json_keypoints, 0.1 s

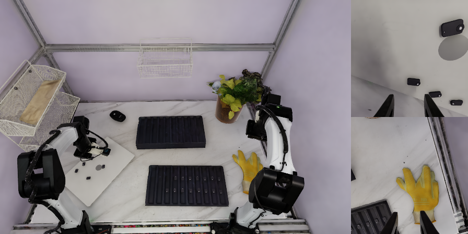R 331 -410 212, 28 -9 -96, -30 -95 0, 27. L 340 360 55, 8 10 -99, -98 19 -6, 33. Camera -121 -55 905, 63 -2 -77, -2 -100 0
{"right": {"points": [298.1, -399.4, 327.3, 338.4, -387.8, 212.4, 324.1, -432.5, 212.5]}, "left": {"points": [330.1, 348.1, 173.5, 314.1, 365.3, 52.9, 366.3, 355.4, 56.3]}}

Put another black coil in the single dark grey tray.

{"right": {"points": [298.1, -399.1, 327.4, 338.3, -387.7, 212.5, 324.1, -432.2, 212.6]}, "left": {"points": [331.3, 351.9, 171.2, 316.8, 370.0, 50.5, 368.7, 357.7, 54.3]}}
